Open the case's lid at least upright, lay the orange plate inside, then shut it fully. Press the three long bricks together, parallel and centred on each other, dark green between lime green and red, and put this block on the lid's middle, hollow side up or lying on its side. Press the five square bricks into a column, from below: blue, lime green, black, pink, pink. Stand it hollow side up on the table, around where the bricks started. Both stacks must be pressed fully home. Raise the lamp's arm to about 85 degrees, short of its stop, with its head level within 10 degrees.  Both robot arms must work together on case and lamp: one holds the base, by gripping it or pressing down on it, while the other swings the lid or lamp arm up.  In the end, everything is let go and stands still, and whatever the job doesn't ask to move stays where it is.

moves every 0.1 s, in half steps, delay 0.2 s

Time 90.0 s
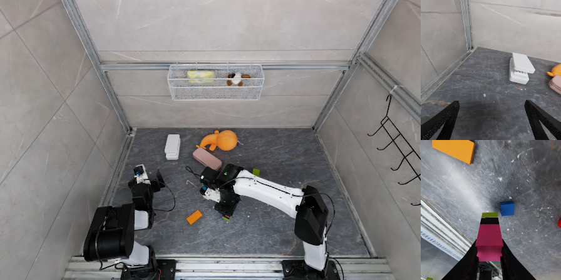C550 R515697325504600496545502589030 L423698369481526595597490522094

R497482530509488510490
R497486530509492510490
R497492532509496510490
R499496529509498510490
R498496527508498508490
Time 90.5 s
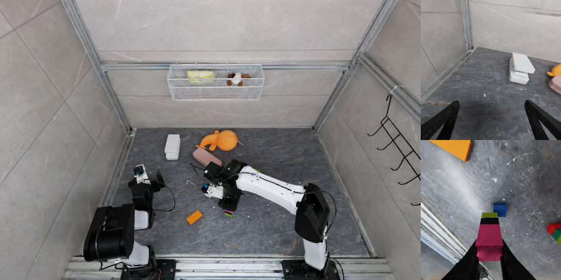C550 R516697329504600496537502593030 L423698369481526595597490522094

R496494528508498508490
R494492528509498510490
R496492526508500508490
R497490521508500508490
R495484520508500508490
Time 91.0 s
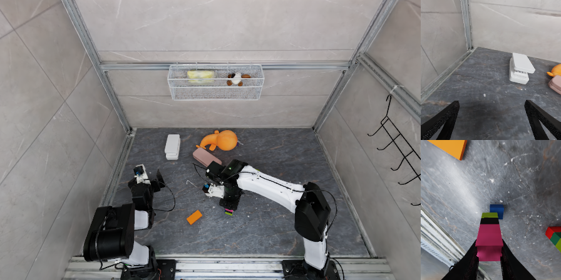C550 R517700330503600497535502594030 L423698369481526595597490522094

R495484520508502508490
R495482520508502508490
R494480518506502507490
R496482515506502507490
R495482512505502505490
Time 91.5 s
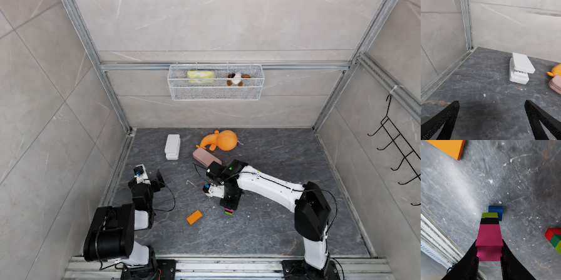C550 R517700331502600497535502594030 L423698369481526595597490522094

R492482508505500505490
R493482506505500505490
R495484505503500505490
R496488501
R498488500
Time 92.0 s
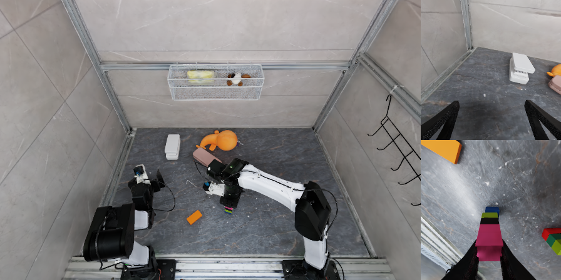C550 R517700333501600499535501594030 L423698369481526595597490522094

R498490500
R498494500
hold
hold
hold
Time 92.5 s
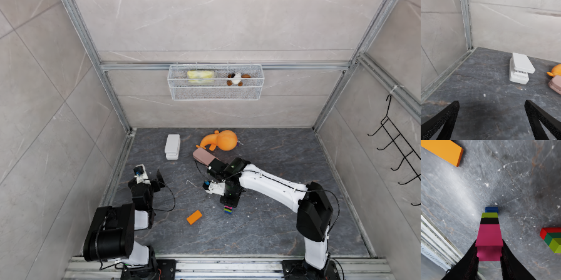C550 R516698333499600500535500594030 L423698369481526595597490522094

hold
R503508503500504498490
R505512505
R505514505500506498490
R505518503500506498490
R506520499
R507520496
R509520494497504497490
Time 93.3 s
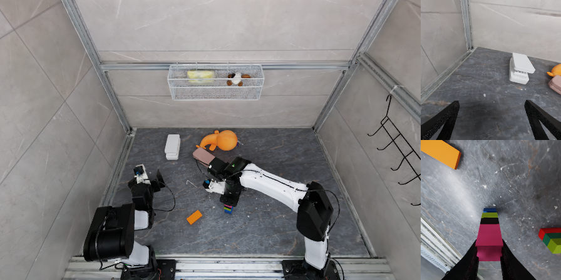C550 R516698334498600501536500593030 L423698369481526595597490522094

R509518494497504497490
R509516494497504497490
R507510494497504497490
R503506497
R501504498
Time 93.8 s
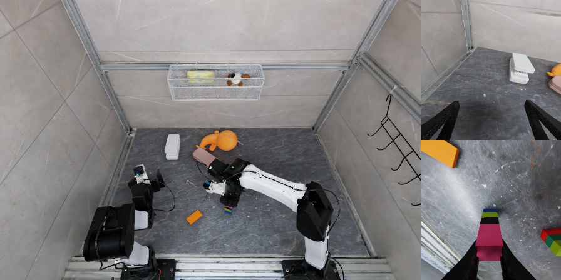C550 R517700334499600500537500593030 L423698369481526595597490522094

R501504498
R501504498
hold
hold
hold
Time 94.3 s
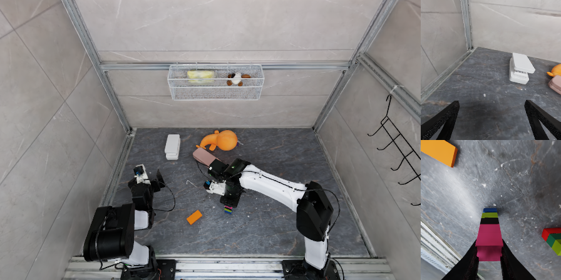C550 R517700333499600500538500593030 L423698369481526595597490522094

R502504500
R504506499
R502504500
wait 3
R498492500
R500484500
R500484500
R500484500
R497490503
R495496505
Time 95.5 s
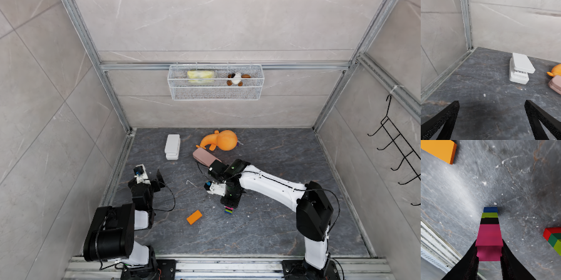C550 R518701333500600499538501593030 L423698369481526595597490522094

R493498506
R495498505
R495498505
R495498505
R495498505
R495498505
R495498505
R495500503
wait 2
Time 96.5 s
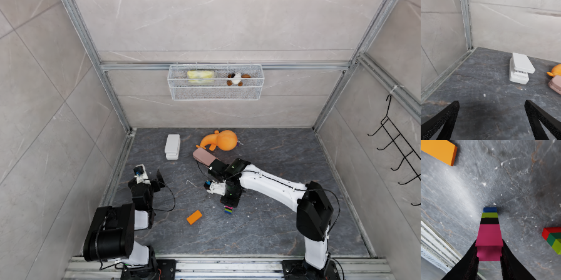C550 R517700334499600500538500592030 L423698369481526595597490522094

hold
hold
hold
hold
hold
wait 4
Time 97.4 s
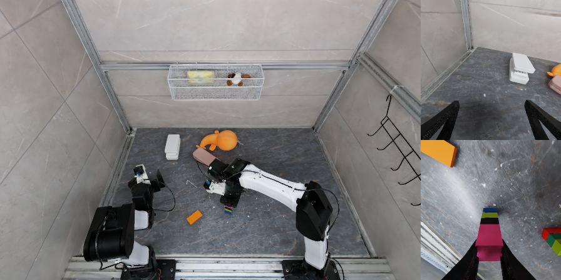C550 R517700334499600500538500592030 L423698369481526595597490522094

R500502500
R502506500
R503512497498500499490
R505516495497500497490
R509518494497500495490
R509514494497500495490
R509512494
R509512494
R509512494
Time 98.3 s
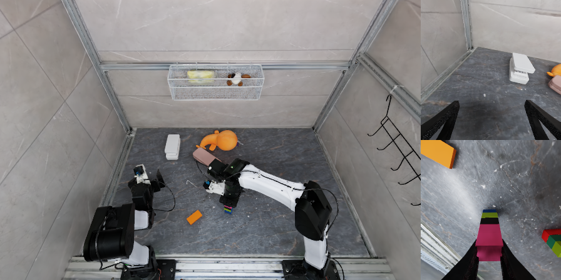C550 R516701334499600500538500592030 L423698369481526595597490522094

R509512494
R508512492
R508512492
R509512494
R509512494
R509512494
R503498497498500499490
R498482500
R498482500
R498484500
R501486498
R505490497
R505492497
R505496497
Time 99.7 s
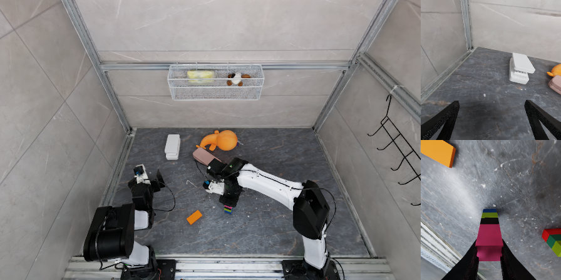C550 R516701334501600499538501592030 L423698369481526595597490522094

R505496497
R505496497
R505496497
R505496497
R505496497
R505496497
R505496497
R505496497
R501488498
R498482500
R498484500
R498484500
R498488500
R500494500
R500494500
R500494500
R500494500
R500494500
R500494500
R500494500
R500494500
R500494500
R500494500
R500494500
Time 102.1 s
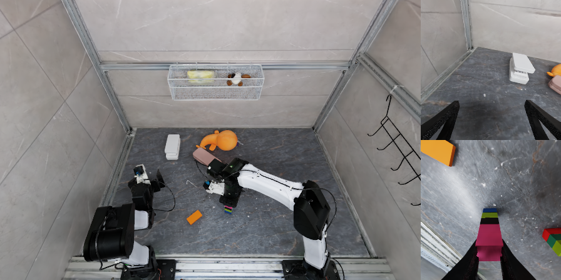C550 R517701334501600499538501592030 L423698369481526595597490522094

R500494500
R500494500
R500494500
R500494500
R500494500
R500494500
R500494500
R500496500
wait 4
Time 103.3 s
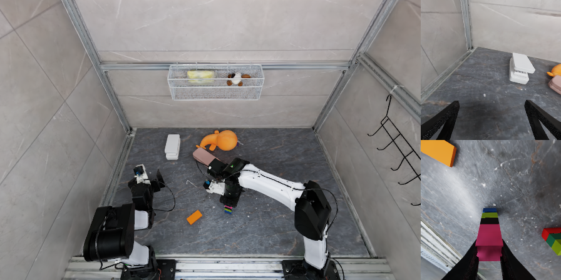C550 R517700334500600499538501592030 L423698369481526595597490522094

R500502500
R500506500
R501510498
R503516497500500498490
R501514498
R500512500
R500512500
R500512500
R500512500
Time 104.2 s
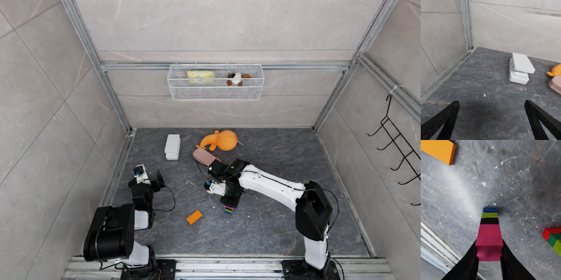C550 R517701334500600500538500592030 L423698369481526595597490522094

R500512500
R500512500
R500512500
R500510500
R501510498
R501510498
R484506512503500505490
R467500525509500512490
R467500525509500512490
R469500524509500512490
R495512505500500498490
R521520485490500486490
R526520479488500484490
R531532476485500481490
R535542473482500478490
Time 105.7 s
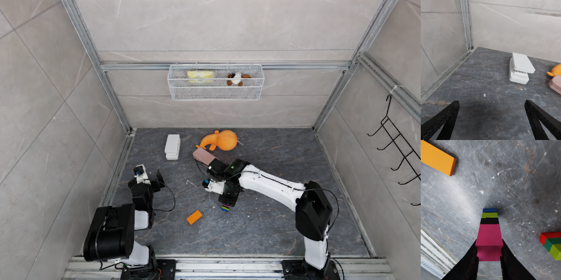C550 R515701336496600503538499592030 L423698369481526595597490522094

R533542474482500478490
R534546471482500478490
R536550471480500476490
R538556470479500474490
R538556470479500474490
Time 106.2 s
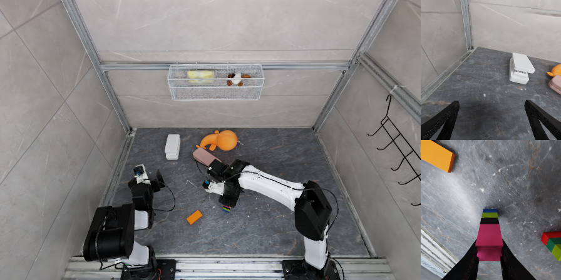C550 R515702335498600501538499592030 L423698369481526595597490522094

R541560467479500472490
R543564465476500471490
R546570462474500469490
R548574461474500467490
R548576461474500467490
R548574460474500467490
R548574460474500467490
R548574461474500467490
R548574461474500467490
R548574461474500467490
R548574461474500467490
R548574461474500467490
R548574461474500467490
R544584462473500465490
R543592465471500464490
R541598465470500462490
R541602467470500462490
R543602465471500464490
R547606464471500464490
R548610461471500464490
R550608459471500464490
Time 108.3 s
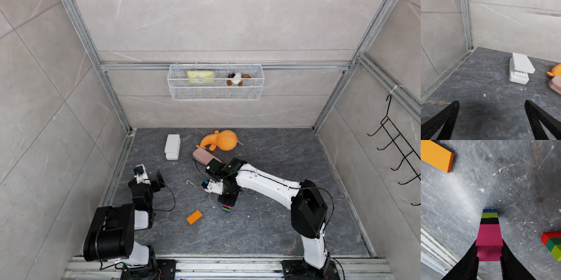C550 R515702335500600500538500592030 L423698369481526595597490522094

R550608461471500464490
R550608461471500464490
R550608461471500464490
R550608459471500464490
R548608460471500464490
R550608459473500463490
R550608459473500463490
R550608461471500464490
R538582470479500472490 L525506510499512502460
R526556479485500481490 L548512521495522503460
R522552480486500483490 L548512521495524505460
R512530489492500492490 L565510529496532507460
R503508495498500499490 L574514533496536507467
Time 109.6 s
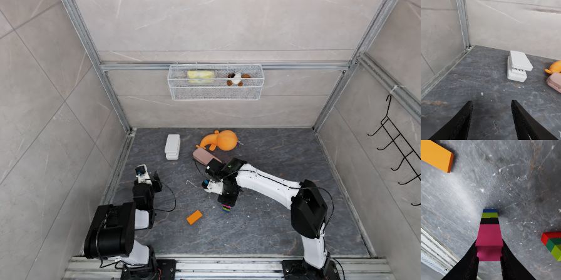C550 R515702335500600500538500592030 L427700371487528595598491516045

R500502498500500500490 L567514531496534507487
R500502500500500500520 L574516531496536507500
R500502500500500498520 L578514532496538509500
R502502500500500498518 L571514528498534507500
R498472507500502502500 L575516527496536507500
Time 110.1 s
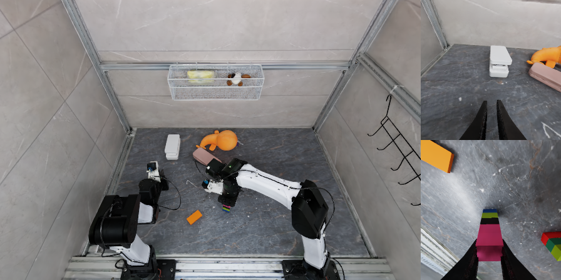C550 R515703335500600500538500592048 L439703376505531595600494497012

R495446514501502504500 L577520529496540507500
R494440516503502505500 L570518526496536507500
R487436538507506513500 L569520522496534507500
R489444556508510517500 L568522518496534507500
R485442574510512522500 L573524521495536505500
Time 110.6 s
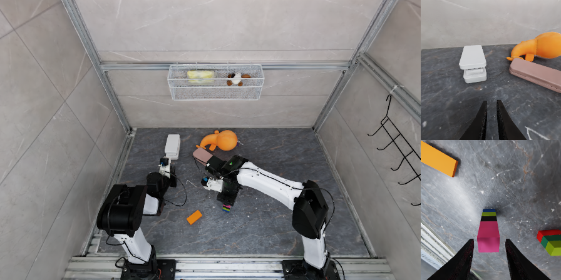C550 R514697337497600502539499592049 L452705382523532592597497477012

R477454584512512526500 L576524525495538505500
R471474585513510528500 L578526524495540505500
R468490582513508528500 L577524520495538505500
R462492590516508531540 L578528518495540505500
R456486599519508535540 L580530517495540505500
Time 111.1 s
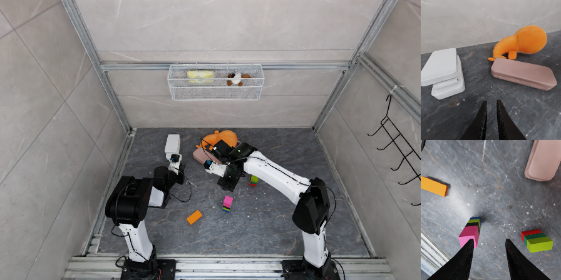C550 R513690351485598510548498588049 L465708388541534585590499457012

R456484599519506535526 L577530518495538505500
R453480604521508536506 L566534519495530505500
R454480606523508536500 L558538519495524505500
R453478602523508536500 L548540519495518503500
R453488602523508536500 L533532510497512503500
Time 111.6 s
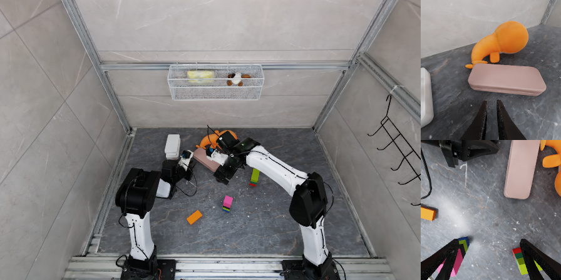C550 R510691367471594520555499583093 L477712394555535576581501441012

R453498604523508536500 L519520502496508501500
R455504602523510536500 L512510497498506500500
R460524590522508532500 L510508498
R465538574519506528500 L510508498
R468544561516504523500 L510508498
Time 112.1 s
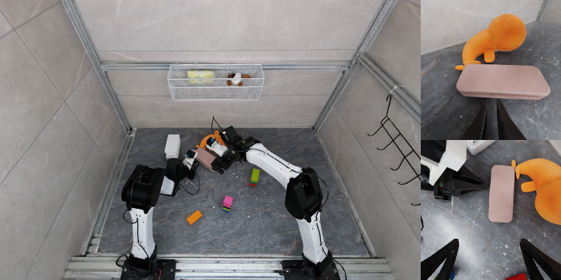C550 R505696384458585533561499580093 L480715395557536574579501439012

R471538557513504521500 L508508500
R474514545513502518500 L508506498
R478506538512502516500 L504504499
R481506533510502514500 L501504498
R484514529507502513500
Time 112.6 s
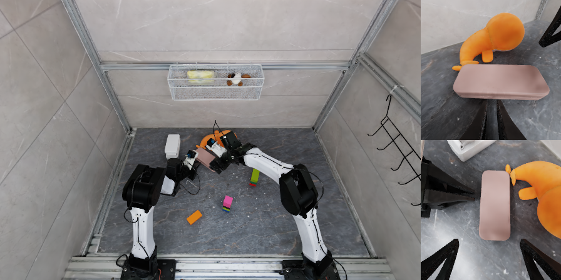C550 R502704390454580538562499579093 L481715395559537572578501437012

R486520526505502511500
R487518524504502509500
R487514524504502509500
R489512521504502509500
R489514521504502509500
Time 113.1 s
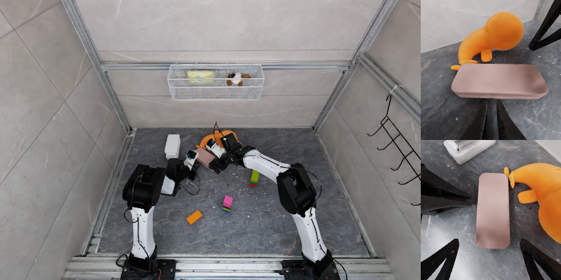C550 R502708391452579539563499578093 L481716395559537572577501437012

R491512521504500509500
R490506519504500507500
R492502516504500507500
R492498516504500507500
R491498515504500507500
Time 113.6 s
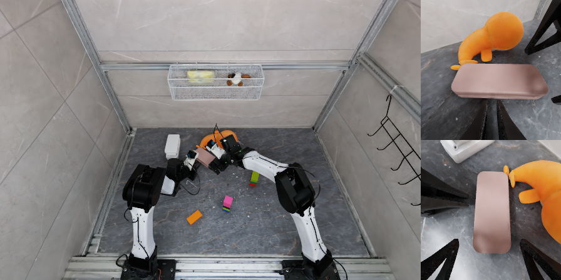C550 R501710392452578540563499578093 L481716395559537572577501437012

R491496515504500507500
R493498514
R494498510
R495496505
R495492505
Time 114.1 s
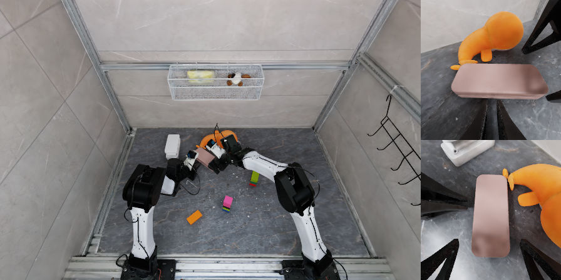C550 R501710394450577540563500578093 L481716395559537572577501437012

R497490503
R497492503
R497492503
R497492503
R499492502
R498496500
hold
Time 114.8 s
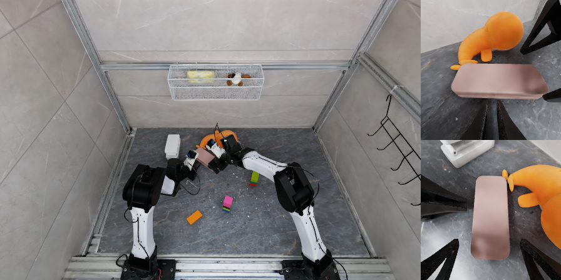C550 R500710394449576541563500578093 L481716395559537572577501437012

hold
R502510500
R501518498500502498500
R501526498
R503528495
R507536494
R510540491497504497500
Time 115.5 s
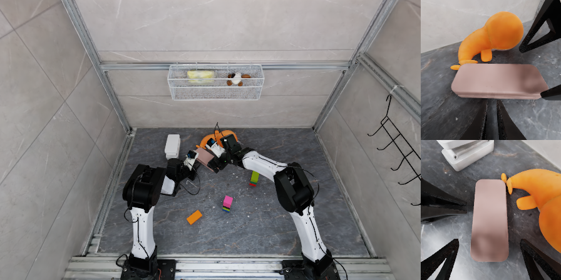C550 R500709395448575542563500578093 L481716395559537572577501437012

R510544489497504495500
R510546489497504495500
R511540493497504495500
R511536493497502495500
R510532491497502495500
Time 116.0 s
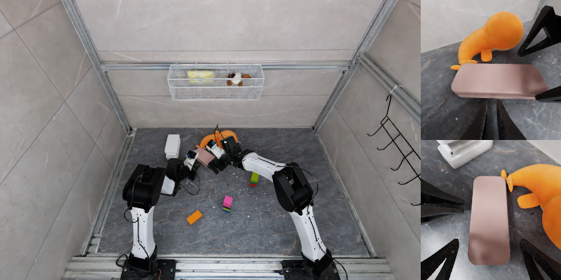C550 R500712395449574543564500577093 L481716395559537572577501437012

R510530489497502495500
R510528489497502495500
R510528491497502495500
R510526491497502495500
R508522492497502495500
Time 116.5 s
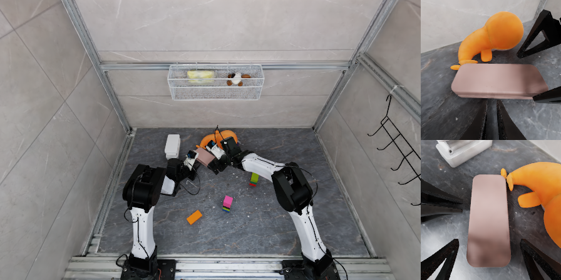C550 R500714395449575543564500577093 L481716395559537572577501437012

R505516495
R503508497
hold
hold
hold
